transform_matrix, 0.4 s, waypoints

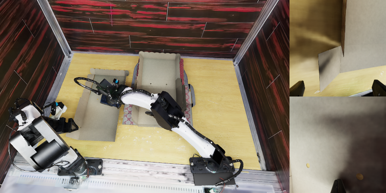R 360 213 16, 38 40 -83, -8 -88 -47, 0. L 165 378 76, 17 -34 -93, -3 -94 34, 89. Camera -173 2 889, 54 0 -84, -2 -100 -1
right matrix: 0.921 -0.081 0.382 0.360 -0.245 -0.882 0.403 0.213 0.304 -0.465 -0.832 0.016; gripper: 0.000
left matrix: 0.986 -0.027 0.167 0.165 0.032 -0.940 -0.341 0.378 0.166 0.341 -0.925 0.076; gripper: 0.089

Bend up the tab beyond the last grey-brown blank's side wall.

right matrix: 0.926 -0.077 0.370 0.357 -0.232 -0.888 0.397 0.212 0.298 -0.453 -0.840 0.008
left matrix: 0.984 -0.056 0.171 0.164 0.033 -0.878 -0.477 0.347 0.177 0.475 -0.862 0.075
